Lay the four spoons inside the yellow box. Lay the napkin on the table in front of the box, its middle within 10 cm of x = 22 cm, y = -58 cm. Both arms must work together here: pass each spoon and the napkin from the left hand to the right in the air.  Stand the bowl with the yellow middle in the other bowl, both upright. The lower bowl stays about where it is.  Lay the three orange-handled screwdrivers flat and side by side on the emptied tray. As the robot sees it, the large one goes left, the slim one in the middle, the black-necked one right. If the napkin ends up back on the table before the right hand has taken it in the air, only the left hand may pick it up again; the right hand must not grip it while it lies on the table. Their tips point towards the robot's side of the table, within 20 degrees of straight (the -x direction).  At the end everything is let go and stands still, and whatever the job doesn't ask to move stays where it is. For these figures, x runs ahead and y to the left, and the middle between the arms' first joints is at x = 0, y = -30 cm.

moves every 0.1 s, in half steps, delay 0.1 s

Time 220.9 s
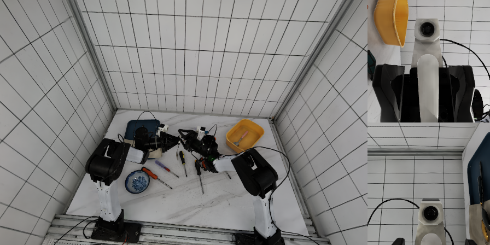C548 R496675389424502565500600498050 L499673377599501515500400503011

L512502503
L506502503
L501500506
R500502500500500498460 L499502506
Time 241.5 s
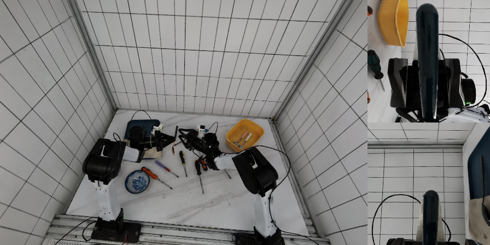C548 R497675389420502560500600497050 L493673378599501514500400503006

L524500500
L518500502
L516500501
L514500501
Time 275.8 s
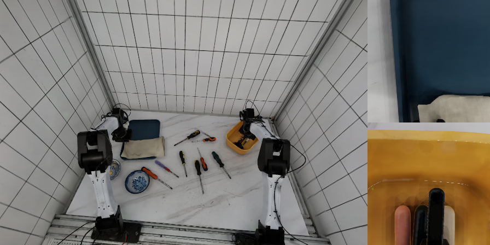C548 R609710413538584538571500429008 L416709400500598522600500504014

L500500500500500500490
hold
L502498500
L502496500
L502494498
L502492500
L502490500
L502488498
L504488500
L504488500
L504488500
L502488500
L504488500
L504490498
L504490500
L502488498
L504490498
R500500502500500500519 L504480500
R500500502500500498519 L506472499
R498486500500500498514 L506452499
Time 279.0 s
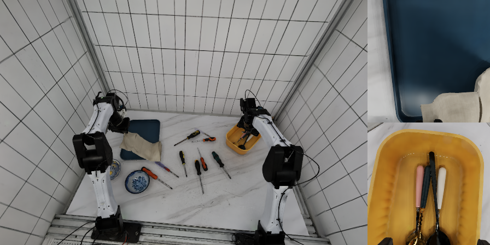C548 R596681400535585540577498436070 L422683397513598514599487503010

R447450466519484488500 L549356488527500470491
R445442469521484488500 L549348488531498469491
R443440471523484490500 L549342484535496467491
R465454487519490492500 L539360491536498475491
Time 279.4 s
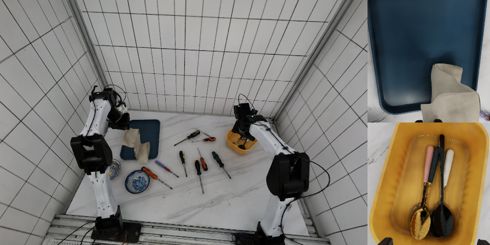C548 R586677391534582546583497444070 L428673395524596516597475504010

R464460483517490490500 L539356491538498475491
R462462479517488490500 L539354491538496473491
R451462462515486489500 L543346490539494468491
R440450461517482490500 L543336486541494464491
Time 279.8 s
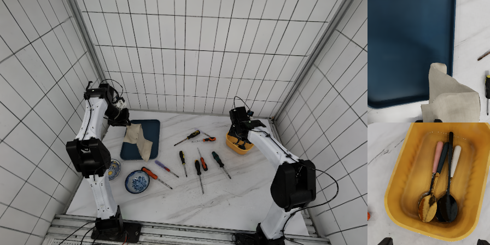C548 R579674385533579551586497450070 L432663394533592524594465506010

R460452481517490492500 L535354487538496473491
R466458481517492492500 L533352485538496471491
R462464473515490491500 L537354483536496471491
R450466460513488491500 L542346478535494467491
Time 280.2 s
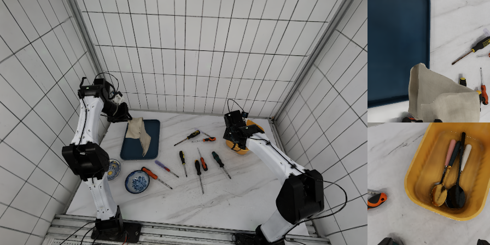C548 R570669379530576558590497457070 L436652393542585532589454507010

R460464473513490493500 L534362479534496475491
R466462473516492495500 L544368470532496477491
R465466467513492493500 L555374465528498479491
R454466456513490491500 L573388460525498482491
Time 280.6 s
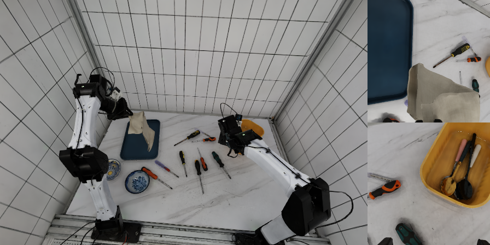C548 R562665373527573563594496465070 L439643392548580538583446510010

R442460453515488493500 L587402456521498484491
R447460450513490493500 L594418452515498489491
R453464450513492493500 L589424456513496493491
R454466452513492491500 L583430459514494495491
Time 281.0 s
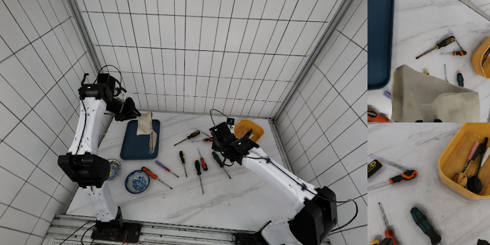C548 R551661364521569569597494476070 L452639386551579535581442513010

R453466450513492491500 L577436459512492497491
R453466450513492491500 L575436459512492495491
R454466452513492493500 L575432459512490495491
R448464458515490493500 L575434459512490495491
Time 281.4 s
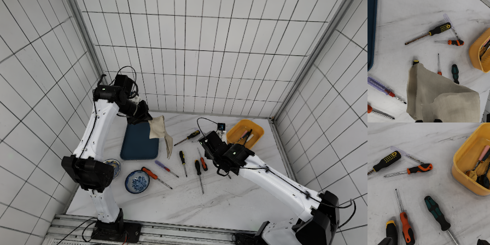C548 R541657355517566573598491485070 L466640380549582530582445518010

R445460465518488494500 L575436457511490493491
R437458471520486494500 L565434460511490493491
R430456478520486496500 L555432465513490491491
R426458482520486496500 L540430474515490491491
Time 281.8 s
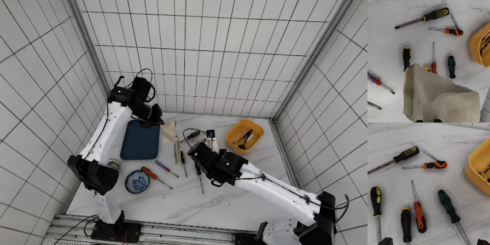C548 R531655348511563577599487497070 L479641374546585526583449523010

R422466485520484494500 L528430479517492488491
R420476483519482490500 L513430487519494488491
R416476483519482490500 L505434492519498488491
R412470486519480492500 L503434494519500488491
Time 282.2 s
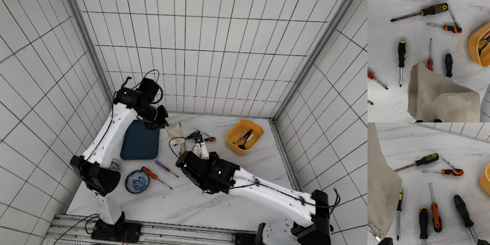C548 R519652342503558581598483508070 L483640372544586526582450528010

R417466489520482494500 L503434492521502488491
R439470495518488496500 L503434494521502488491
R448472497516490497500 L503438492519502488491
R452476498514492497500 L503438494519502488491
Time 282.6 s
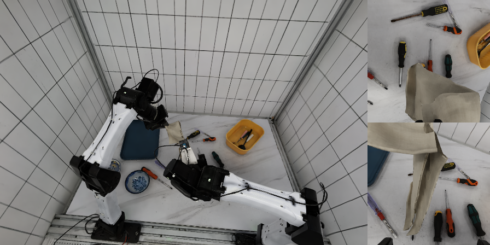C548 R508650339496554584596478518070 L483639372544586527582449528010

R450476498514492499500 L503448492517502490491
R454478498514492499500 L503464494511502493491
R460480501512494501500 L506486499506502495491
R464480503512496501500 L506502505
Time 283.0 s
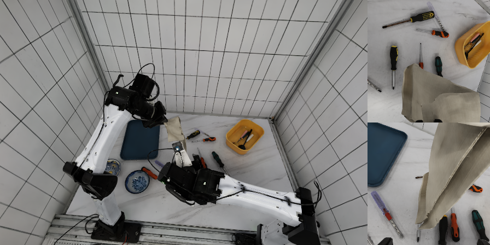C548 R503649337493552585594475523070 L483631371548581534580444523010

R466480503510496501500 L505510506
R466480501510496501500 L504512504
R466482501510496501500 L502514504
R466482501510498503500 L502514504
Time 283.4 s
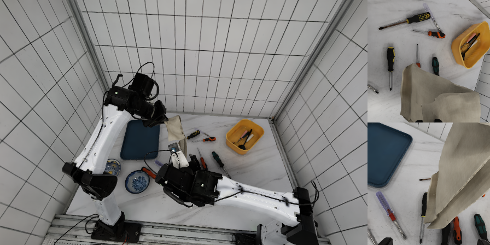C548 R500649336491551585593474526070 L483630371549580535579443522010

R472484504510500503500 L502512502
R478484506508500503500 L500510502
R483484508508502503500 L500508502
R485484507508502503500 L500508502
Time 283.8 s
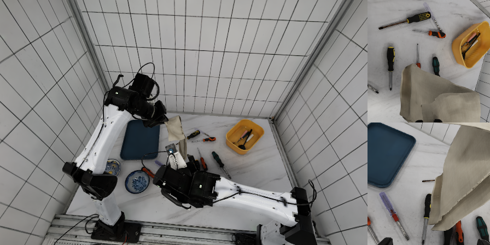C548 R498648335489551586592473527070 L483631371549580534579443522010

R485484507508502505500 L500506502
R485486507508502505500 L500506502
R486488505506502503500
R490492503
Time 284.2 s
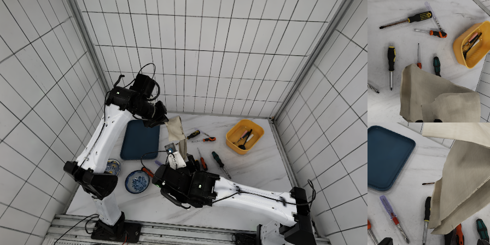C548 R497647336489549587593473526070 L483632371548581533579443523010

R494494503
hold
hold
hold
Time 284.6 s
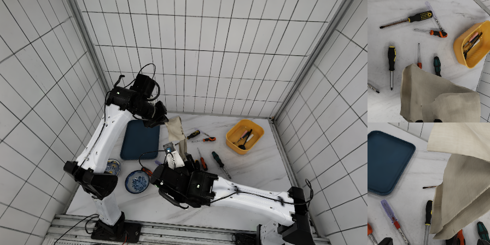C548 R496646336489547588593474525070 L483632371548581533579443523009

hold
R500500500501498494491
R502496502505498486491
R504490502508496471494
R506488503511494461500
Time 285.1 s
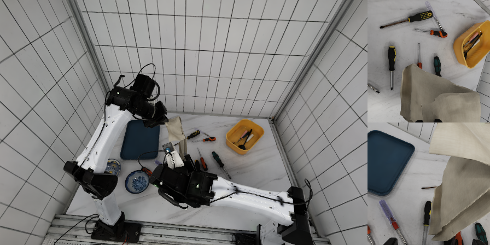C548 R496646337490546588592471526061 L483632371548581533579444523009

R508486503514494451500
R514488503515494444500
R514486503515494442500
R516486503515492440500
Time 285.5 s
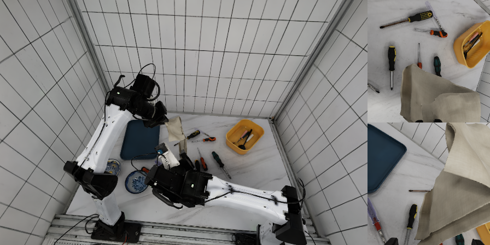C548 R495643337496541591583451526061 L483632371548581533579444523009

R516484505515492440500
R514482505515492440500
R512482505515494442500
R510482503515494442500
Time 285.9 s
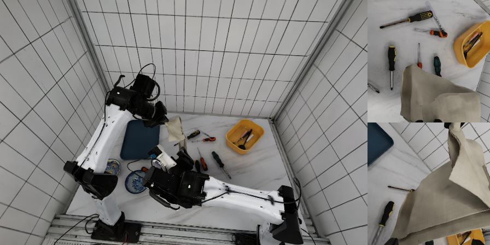C548 R496640338502534594566429524061 L483632371548581533579444523009

R510482503515494442500
R508480503517492442500
R506480505517492442500
R508484505517492442500
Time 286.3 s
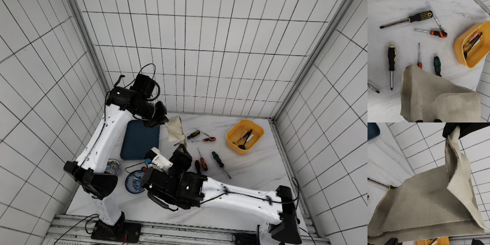C548 R497637339506526596543412520061 L483632371548581533579444523009

R510478503517492446500
R514468503518494448500
R514456505518494454500
R513452509517494460500
